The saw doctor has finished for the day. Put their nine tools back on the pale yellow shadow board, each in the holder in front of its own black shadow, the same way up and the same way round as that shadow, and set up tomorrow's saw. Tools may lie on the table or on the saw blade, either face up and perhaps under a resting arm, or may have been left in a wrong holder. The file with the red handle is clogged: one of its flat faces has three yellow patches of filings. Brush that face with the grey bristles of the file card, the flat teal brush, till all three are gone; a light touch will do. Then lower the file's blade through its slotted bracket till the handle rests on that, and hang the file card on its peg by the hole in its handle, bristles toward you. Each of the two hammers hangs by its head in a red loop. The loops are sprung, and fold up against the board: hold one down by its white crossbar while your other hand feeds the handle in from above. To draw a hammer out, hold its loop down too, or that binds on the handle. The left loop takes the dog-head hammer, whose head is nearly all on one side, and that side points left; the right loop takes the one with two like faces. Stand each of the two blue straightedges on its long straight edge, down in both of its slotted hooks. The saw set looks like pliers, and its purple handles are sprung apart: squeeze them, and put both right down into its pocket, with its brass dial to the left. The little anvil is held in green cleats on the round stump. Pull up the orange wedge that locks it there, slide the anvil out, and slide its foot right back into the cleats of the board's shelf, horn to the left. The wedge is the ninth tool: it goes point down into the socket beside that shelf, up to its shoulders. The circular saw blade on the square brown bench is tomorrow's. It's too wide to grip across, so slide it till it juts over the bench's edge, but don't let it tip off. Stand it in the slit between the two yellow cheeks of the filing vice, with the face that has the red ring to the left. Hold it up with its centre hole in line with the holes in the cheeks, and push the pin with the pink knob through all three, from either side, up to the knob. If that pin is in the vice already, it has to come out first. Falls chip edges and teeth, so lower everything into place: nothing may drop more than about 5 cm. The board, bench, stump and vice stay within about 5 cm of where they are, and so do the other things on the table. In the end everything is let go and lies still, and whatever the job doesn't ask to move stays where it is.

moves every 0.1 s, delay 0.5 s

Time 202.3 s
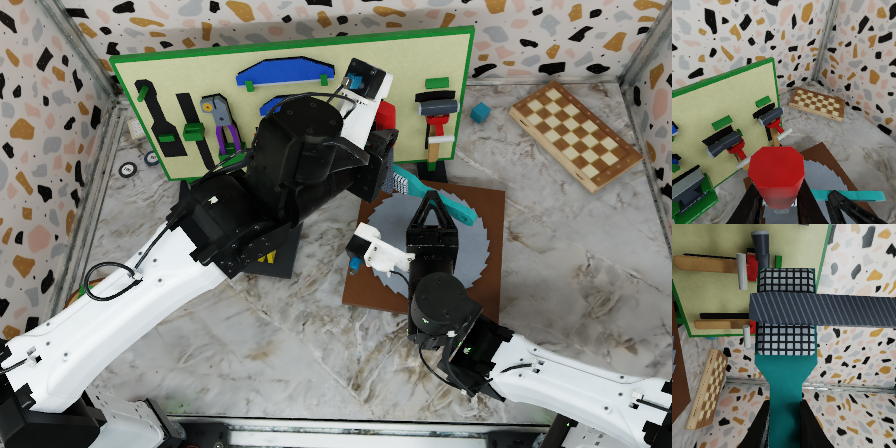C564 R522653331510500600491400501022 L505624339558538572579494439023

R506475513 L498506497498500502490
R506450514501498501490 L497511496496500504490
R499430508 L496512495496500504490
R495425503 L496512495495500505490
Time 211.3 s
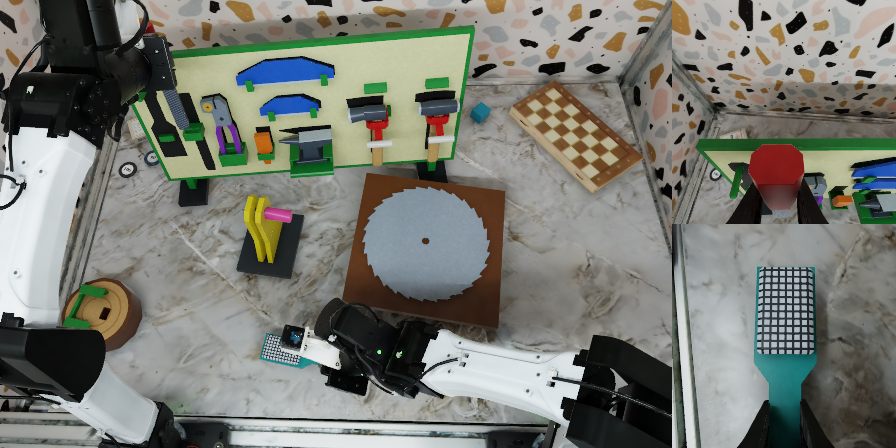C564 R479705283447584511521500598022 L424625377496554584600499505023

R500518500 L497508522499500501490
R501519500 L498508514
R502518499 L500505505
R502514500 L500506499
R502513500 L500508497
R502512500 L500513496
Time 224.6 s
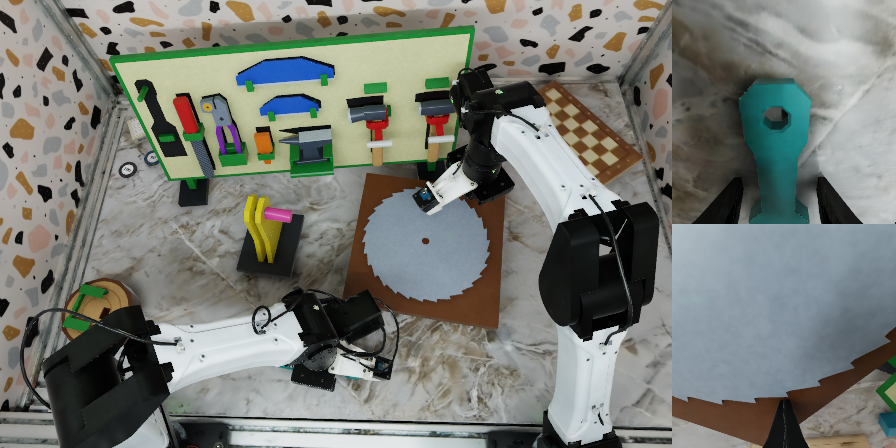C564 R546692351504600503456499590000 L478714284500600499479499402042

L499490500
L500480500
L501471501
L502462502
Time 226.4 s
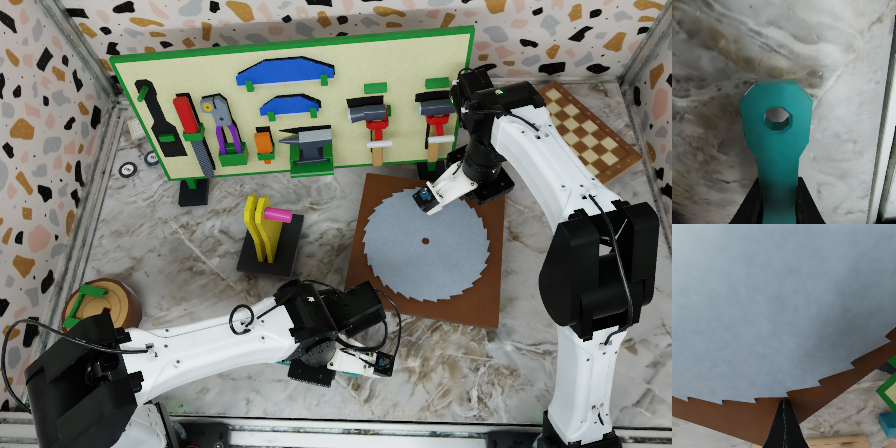C564 R546692351504600503456499590000 L478705284500600499479500402021

R498504498499500500500 L488487507506491494490
R495504494498500501500 L475476514511484488490
R492504491497499501500 L464472522514477485490
R487505484495499502500 L457468532517471481490
R483505477494499503500 L456467540520468479490
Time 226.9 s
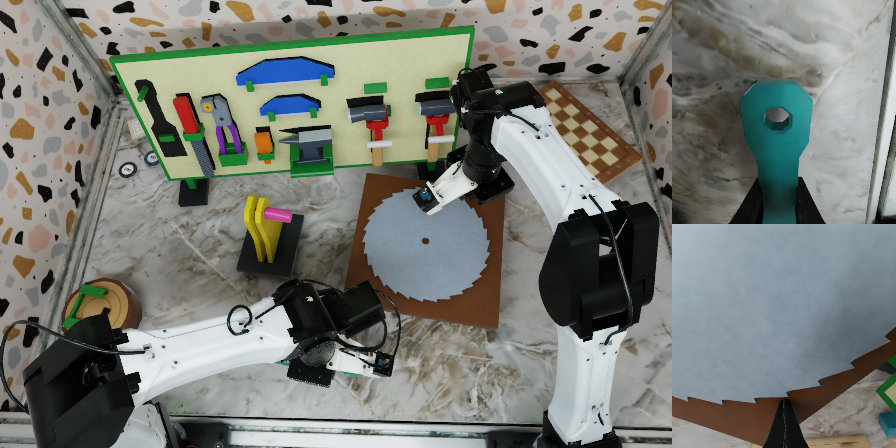C564 R546692351504600503456499590000 L478704284501600500479500402021

R479505473494499503500 L455468546521467478490
R476505470493499503500 L456470550521468478490
R475505469492499504500 L458471554521469477490
R474505468492499504500 L461471556522470477490
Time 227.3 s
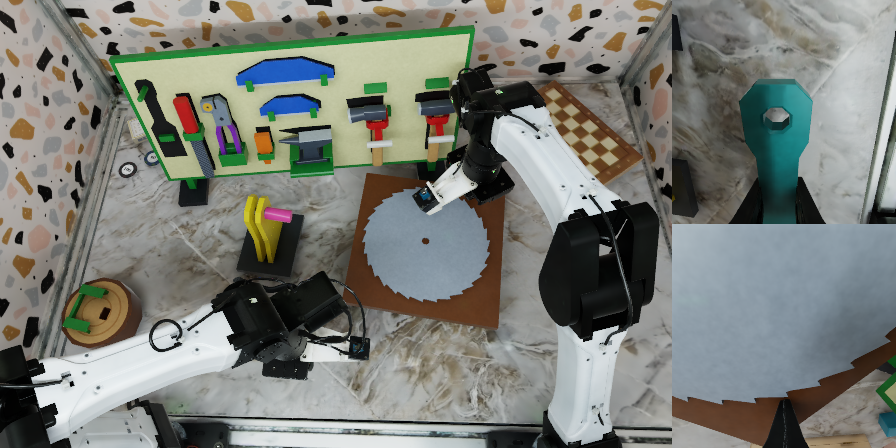C564 R546692351504600503456499590000 L470694288514598511495512401021

R473505467492500505500 L464471559523472476490
R472505466492500505500 L466469561524474475490
R472505466492500505500 L467468565525475474490
R473505467492500505500 L467465568526475474490
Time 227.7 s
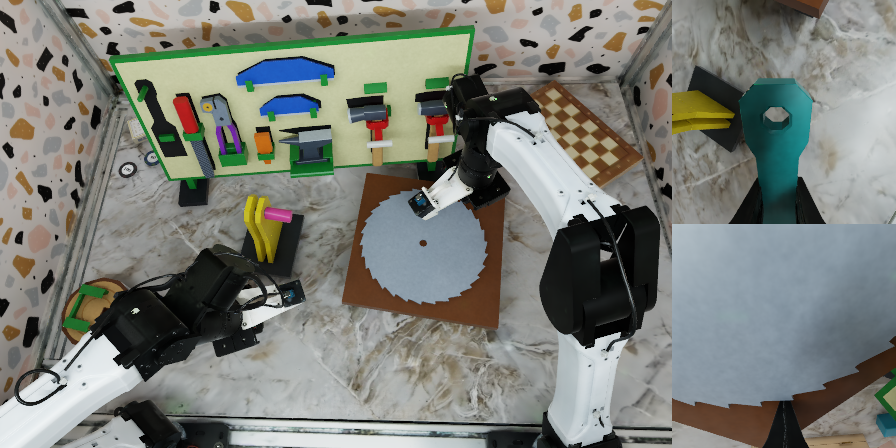C564 R543692349505600505455498590000 L450681304527586543540531414021

R473505467492500505500 L467464571527476474490
R473505467492500505500 L466464573528475475490
R473505467492500505500 L464465574529475476490
R473505467492500505500 L462463575530475476490
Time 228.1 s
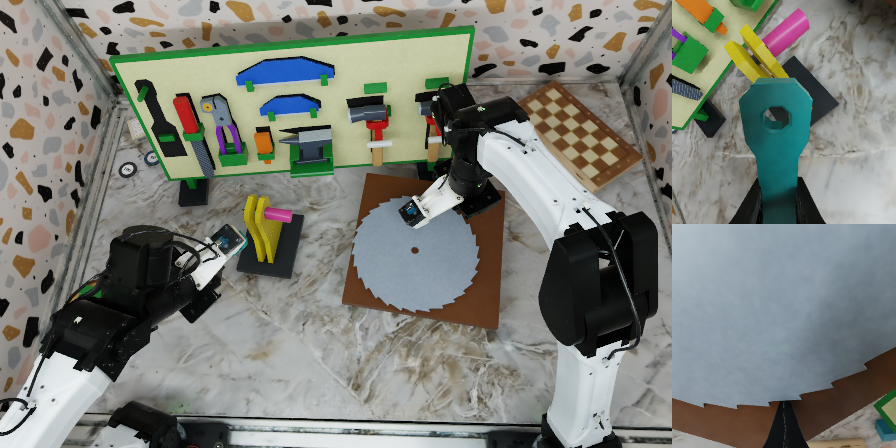C564 R539692345505600505455498589000 L437675318524573564570533436021

R473505466492500505500 L462464572529475478490
R473505466492500505500 L463462568529476480490
R473505466492500505500 L469457558528480484490
R474505466492500505500 L473456549526483488490
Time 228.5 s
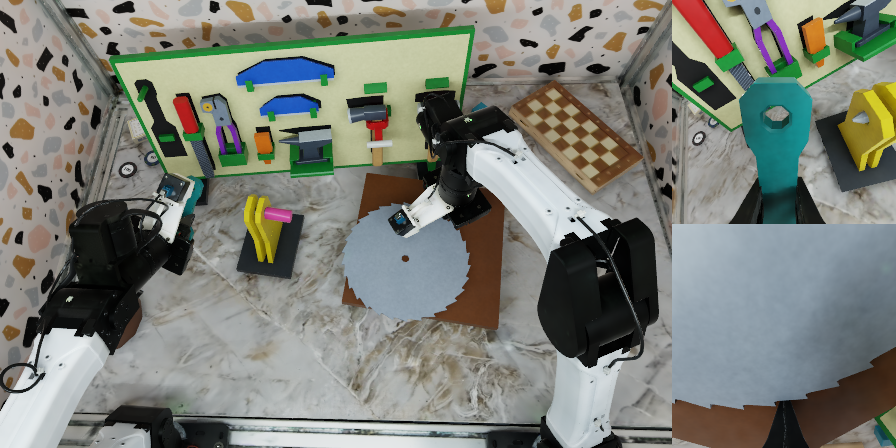C564 R535692341505600505455498589000 L424669338516555582591525466021

R478505470492500505500 L481462532521488492490
R483505475492500505500 L488470519516493495490
R486505478492500505500 L492478511512496497490
R487505479492500505500 L494483508510497498490
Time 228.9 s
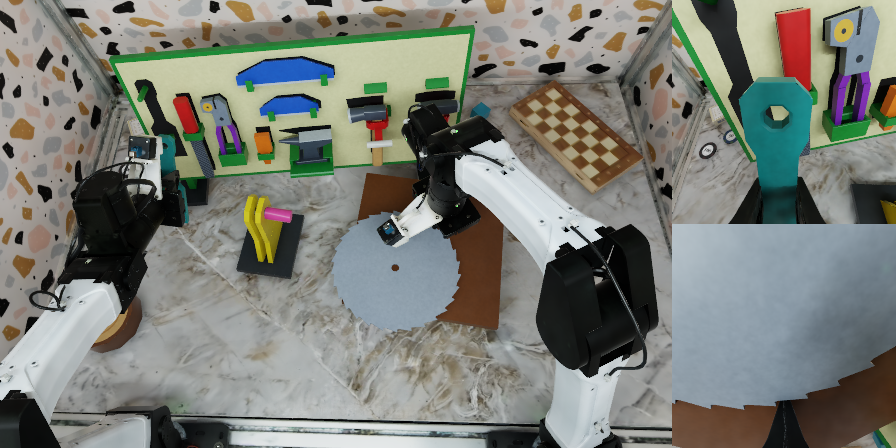C564 R530692337505600506455497589000 L414668359503538592600507494021

R487505479492500505500 L494485508509498499490
R487505479492500505500 L495487508508498499490
R487505479492500505500 L496489507507498500490
R487505479492500505500 L498490505505499500490
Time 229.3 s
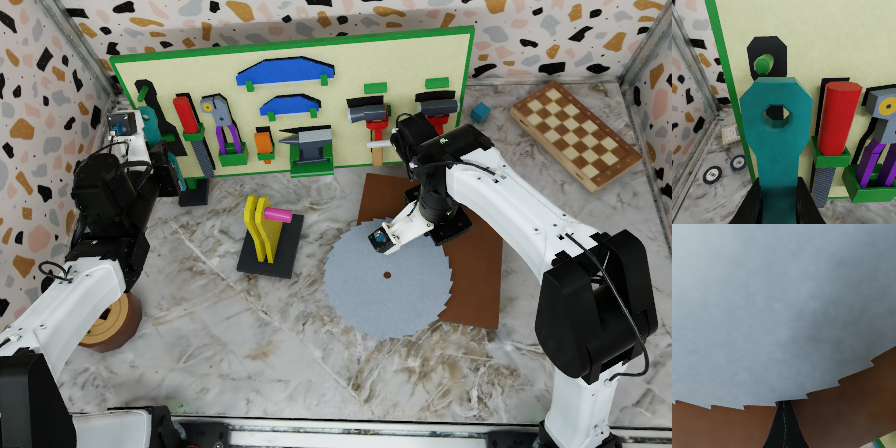C564 R528692335505600506455497589000 L411663365497529596600501502021

R487505479492499505500 L499491503504500500490
R487505479492499505500 L500493502503500500490
R487505479492499505500 L500496501
R487505479492499505500
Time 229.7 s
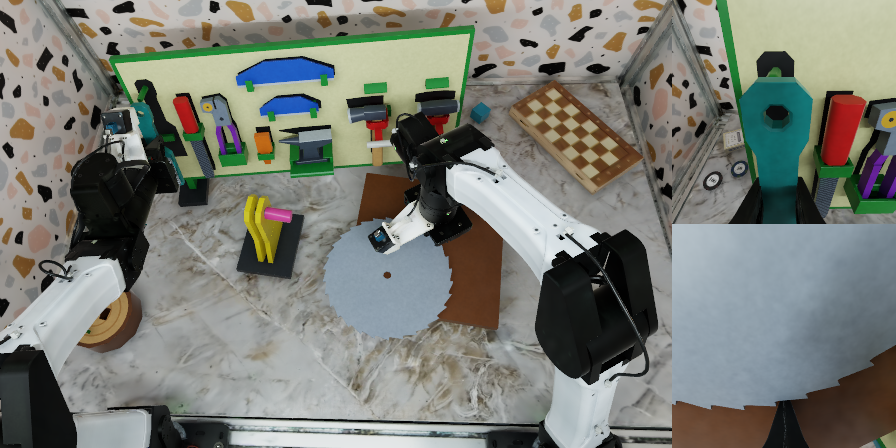C564 R528692335505600506456497590000 L410661366496526597600500504021

R487505479492499505500
R487505479492499505500
R487505479492499505500
R493499487493499504500 L499502502
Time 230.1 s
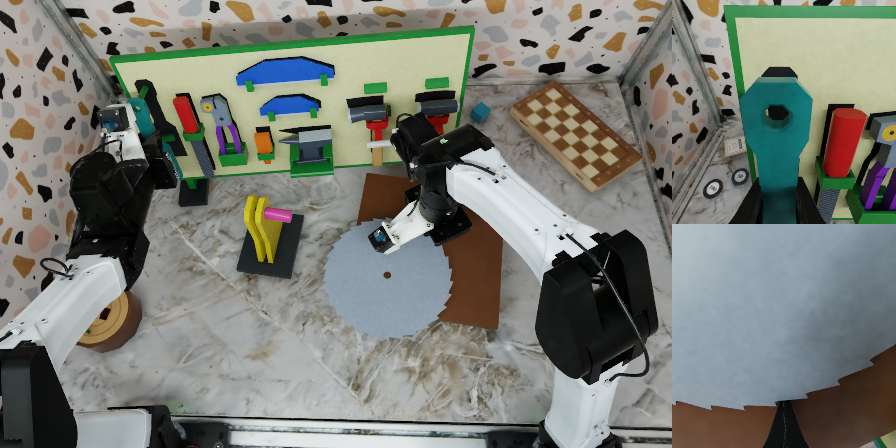C564 R528692335505600506456497590000 L410659367495521598600499505021

R499494495495499503500 L499503505500500501490
R504488502497500502500 L499503506
R510484510500500500500 L499504506
R513477508 L499502505
R515473501 L499500505
R514470492 L499499505
R513467486 L499500504
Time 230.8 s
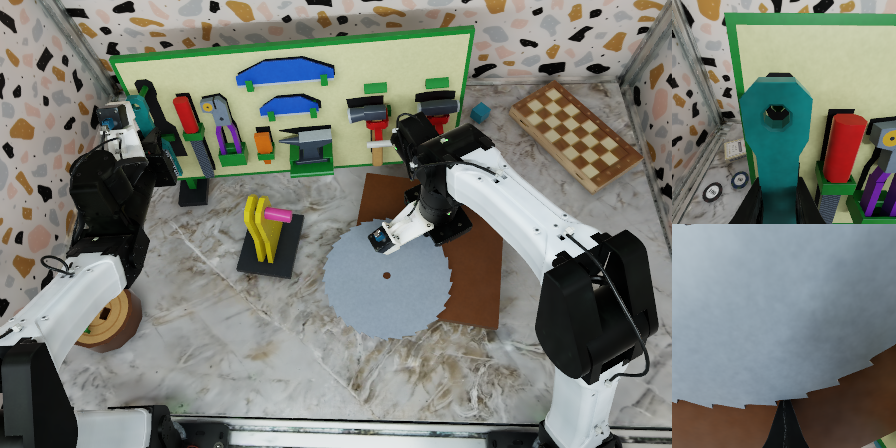C564 R527692334504600505455498589000 L410659368495521598600499505021

R509471487 L499500504
R506475490 L499501504
R504480494503500500500 L499501503
R503485497503500500500
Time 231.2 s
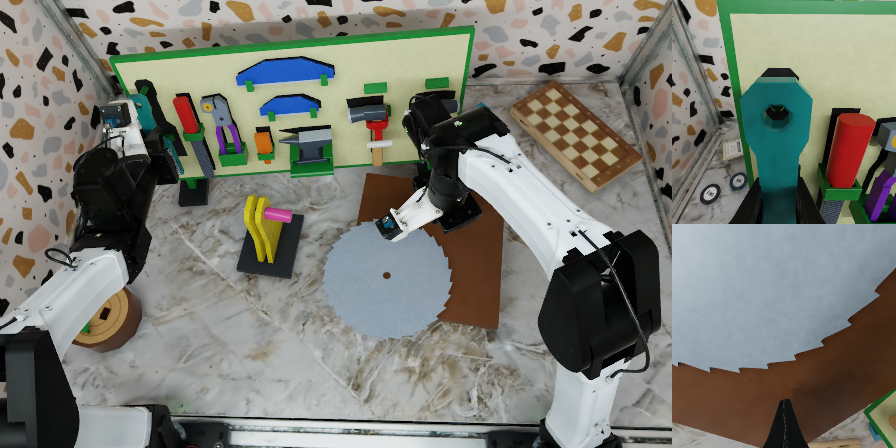C564 R531686337504600505456497590000 L410660370495521598600499505021

R502486498503500500500
R502485498503500501500
R501487498503500501500
R500490499
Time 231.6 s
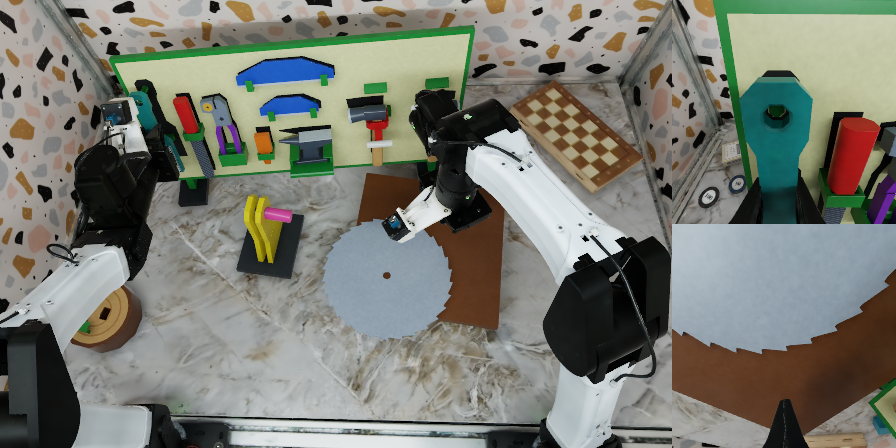C564 R533682334505600503456500590000 L410660372495521598600499505021

R500496500
hold
R500502501
R499502500
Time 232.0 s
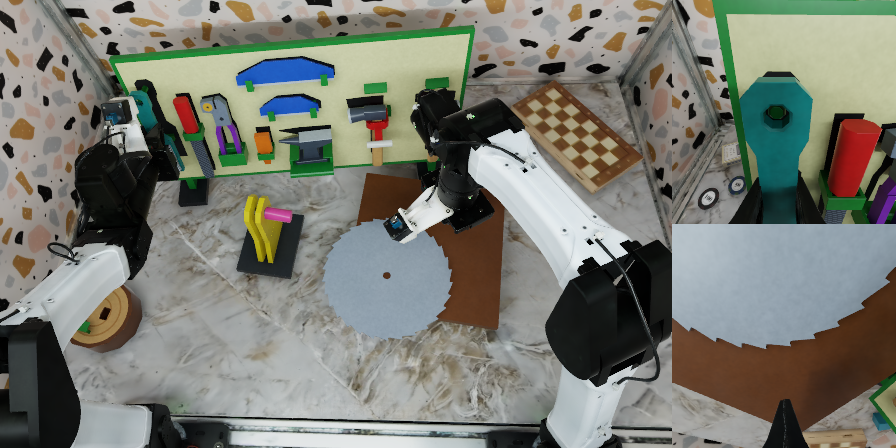C564 R533680334505600504456499590000 L410660372495521598600499505021

R499502500
R499502500
R500502501
R500502501
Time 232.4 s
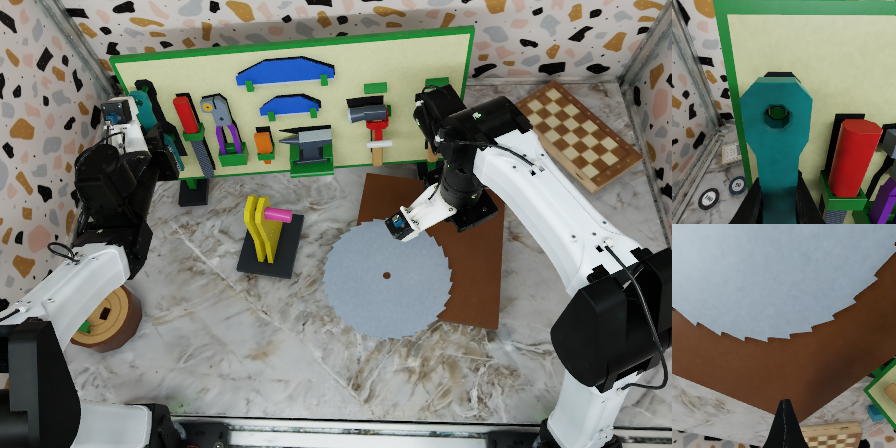C564 R534678334505600506456497590000 L410660372495521598600500505021

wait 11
L500501501
L499503503
L499504506
L499503509
L499505514
L498507518
L499506513
L499503507
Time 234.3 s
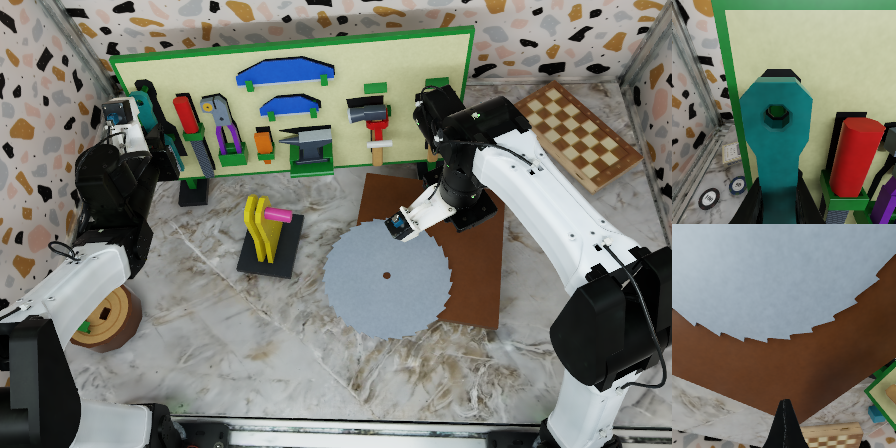C564 R534679334505600506456497590000 L409660372495521598600500505021

L500502501
hold
hold
hold
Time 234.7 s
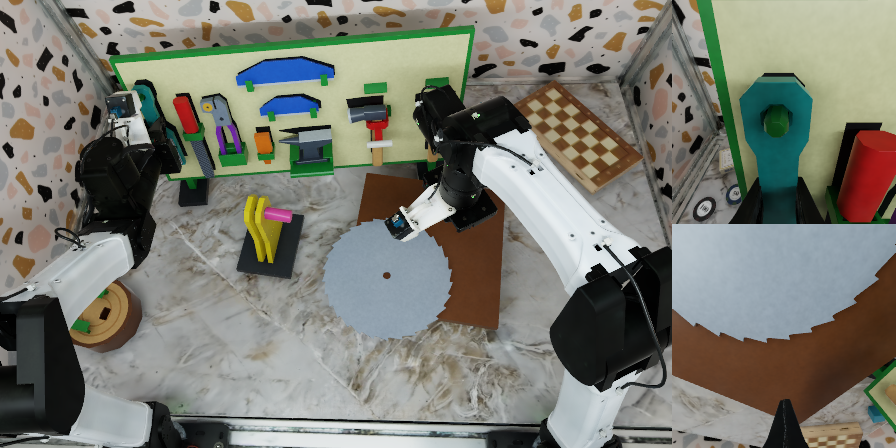C564 R534679334505600506456497590000 L409662377495520598600500505021

R500498501502506502514 L500501500499500500517
R500496502504513503507 L500502500499500500517
R500492503508526507500 L500502500499500500515
R500489504512537510500 L501503500
R501482505515546515500 L501503499
R500476509518552519500 L500503499
R499474511518555523507 L502500489
